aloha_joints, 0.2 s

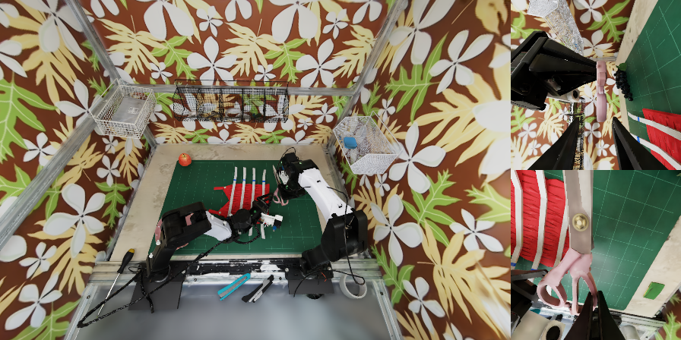R joints 15 86 74 -71 -1 0, 272 -228 149, 10 4 -99, 24 -97 -1, 8. L joints -66 122 51 74 -24 95, 272 -152 150, 73 -68 5, 8 2 -100, 41. Camera -119 -60 880, 60 -3 -80, -2 -100 2
[-1.160, 2.123, 0.898, 1.294, -0.419, 1.656, 0.43, 0.257, 1.502, 1.290, -1.240, -0.022, -0.002, 0.09]

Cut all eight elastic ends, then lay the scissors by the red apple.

[-1.159, 2.176, 0.961, 1.284, -0.382, 1.675, 0.42, 0.257, 1.502, 1.290, -1.240, -0.022, -0.002, 0.00]
